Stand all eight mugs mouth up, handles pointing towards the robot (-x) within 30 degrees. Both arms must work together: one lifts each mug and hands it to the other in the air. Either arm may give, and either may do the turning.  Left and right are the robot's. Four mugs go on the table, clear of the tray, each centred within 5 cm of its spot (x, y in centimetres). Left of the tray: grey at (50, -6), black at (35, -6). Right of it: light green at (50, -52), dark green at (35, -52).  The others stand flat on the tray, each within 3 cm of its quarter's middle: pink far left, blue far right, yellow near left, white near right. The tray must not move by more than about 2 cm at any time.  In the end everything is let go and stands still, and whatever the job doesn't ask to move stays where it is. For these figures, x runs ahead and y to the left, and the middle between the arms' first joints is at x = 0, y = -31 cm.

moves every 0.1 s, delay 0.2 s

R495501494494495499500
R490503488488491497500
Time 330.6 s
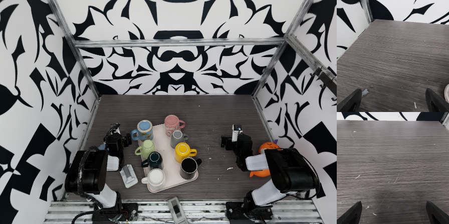C552 R589713374504551586600494498094 L426708376477542588597504523094

R479489490487481495500
R471475497489474493500
R464468503490467492500
R460472501488462490500
R457483495485459489500
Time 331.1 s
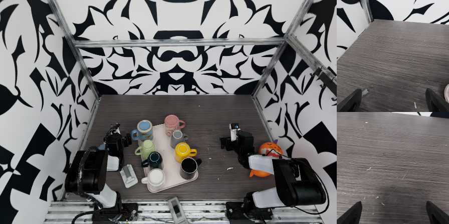C552 R583707373492560580598489518094 L426708376477542588597504523094

R455488491485457489500
R454494488485456489500
R454500487484456489500
R455503485483455489500
R456503484484455490500
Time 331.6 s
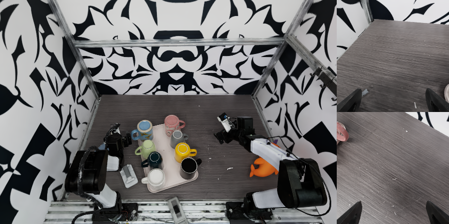C552 R569699377467572560576482563094 L426708376477542588597504523094

R457502482484455491500
R458502479484455491500
R460501477483456491500
R462500476483456492500
R464499475483457492462
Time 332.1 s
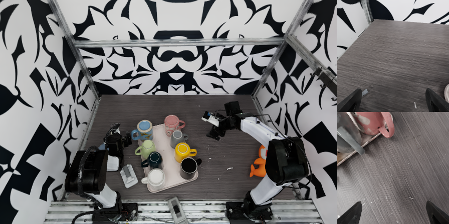C552 R553699378455585527531486594094 L426708376477542588597504523094

R465499474483457492462
R466498475485460493480
R467498477487462495500
R475499478489470496500
R481500481490477497500
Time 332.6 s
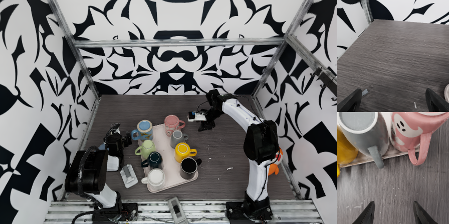C552 R537698381458591498481493598057 L426708376477542588597504523094

R492500479491485497500
R499500480491491498500
R503500479491495498500
R502499482492497498500
R501499485493498499500
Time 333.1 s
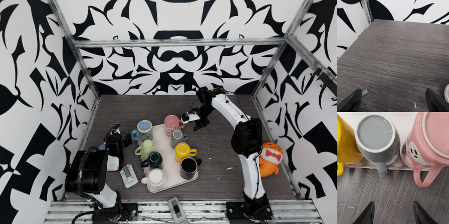C552 R532698380461591489463496593057 L426708376477542588597504523094

R501499486493498499500
R501500488494498499500
R500501489495499499500
R499501492496499500500
R499500495
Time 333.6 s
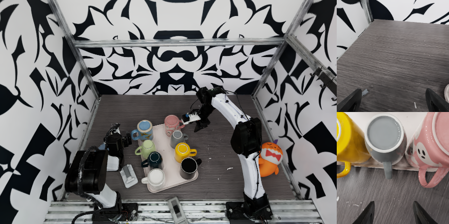C552 R532698378463591484461500592057 L426708376477542588597504523094

R499500497
hold
hold
hold
hold
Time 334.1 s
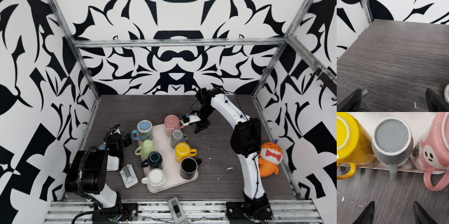C552 R532698376462591482461502592057 L426708376477542588597504523094

R495504503502501501500 L503498499500502491474
R491509506504501502500 L506496498499504483474
R486517502504500501500 L507479499503504473486
R483523497503500501500 L507461501508502468500
R481523496503500501500 L515447502512502463500
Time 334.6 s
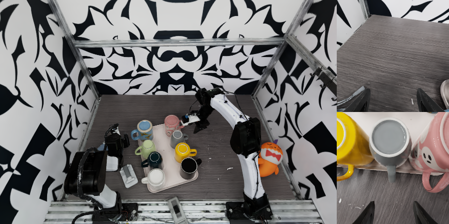C552 R530700376462591482460501592057 L427708375484546587597493522068

R482520498505501502500 L523441503513503461500
R485519499504502501500 L534443499512505460500
R488521497503502501500 L541444497511506459500
R491512499503502501491 L549447494510508460500
R494507500502502501491 L556447493510510460500
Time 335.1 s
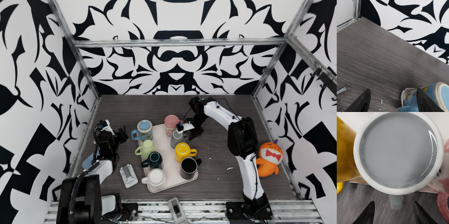C552 R524712372463591480458503591057 L434689374503535594584448517068

R497499504503503501460 L559446492510510460500
R499497504503503501460 L559446491510510460500
R500497503502502500469 L558446490510511460500
R501497501501502500488 L556445490510510459500
R499492498500502500488 L553444489511510458500
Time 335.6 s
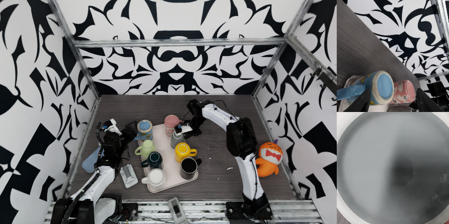C552 R523714372462591481458502591013 L458675369531520593552415501068

R497487495499503499488 L551443488512510457500
R498477498500504499490 L549449488510510457500
R500468500501505500490 L548457488508511457500
R518467505500510501490 L546466488505511460500
R537470509499514501490 L544470488504510463500
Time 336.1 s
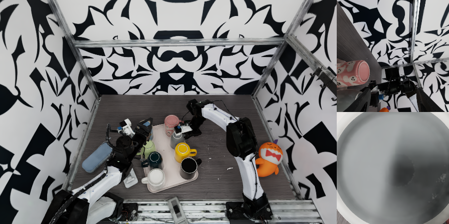C552 R523713371464591480459504591013 L483662364551497586507401492068

R559472506497520502490 L536474489504508469500
R575473503496525501490 L528475492504506475500
R586477495492531500490 L512472496505502482500
R579477488490534502490 L503470498506500486500
R560472479487536506490 L499470500507499490500
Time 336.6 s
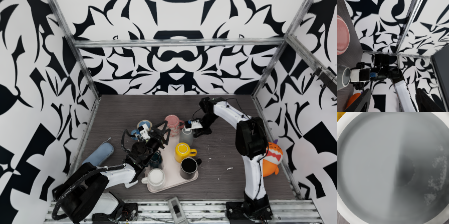C552 R545709372459589482483512598013 L499664361558487580479402499068

R543467474484538510490 L499473500507499492500
R515456479481539515490 L500476500506499494500
R495449484479540518490 L501478500506499494500
R472440492477537520490 L501482500505500495500
R459434496475535522490 L500489500503500497500
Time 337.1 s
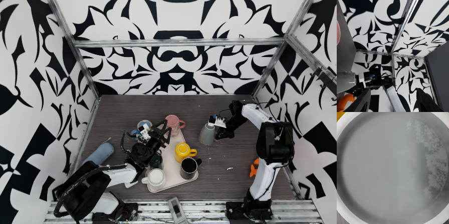C552 R565702366447584486528533590013 L499659361556480580472404495068

R448426501474532523490 L500496500
R441420505474530524490
R437418505474527525490
R437419504474525525490
R441423501474522525490
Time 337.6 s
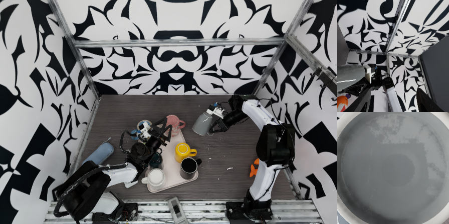C552 R548684367428568486548564560013 L499656361555476580469405492068

R445425499475521526490
R450433494477517524490
R454438488480514522490
R462449484484508519490
R469458484488504516490
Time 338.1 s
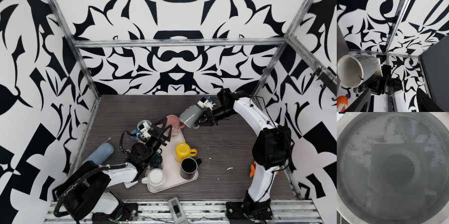C552 R530670366415550485546586522013 L499656361555476580469405492068

R481464492496502513490
R490468497502501512490
R495469499506500511490
R497469499509499511490
R497469498510499510490
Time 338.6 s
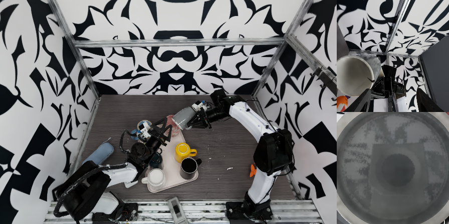C552 R521666362410541482542591498013 L499656361555476580469405492068

R498469497511498510490
R498472498510498509490
R498479500508498507490
R499491502505499504490
R499499503503500501490
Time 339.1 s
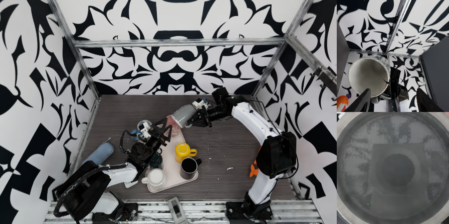C552 R521659360408535484535594504013 L499656361555476580470405493068

R500501503
R500502502
R501502501
R501502501
R501502501
